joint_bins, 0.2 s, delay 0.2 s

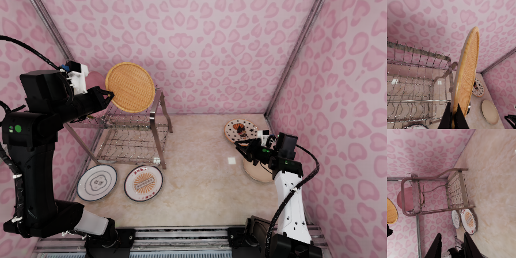R joints -18 60 55 -36 -60 48, 290 -245 287, 62 71 -33, -16 -30 -94, 25. L joints -8 86 135 -71 14 -23, 336 217 523, 86 -36 -37, -17 -88 45, 5. Camera -122 -60 890, 64 0 -77, -1 -100 -1

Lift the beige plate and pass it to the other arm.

113 127 122 118 136 120 71 130 129 124 135 115 138 0
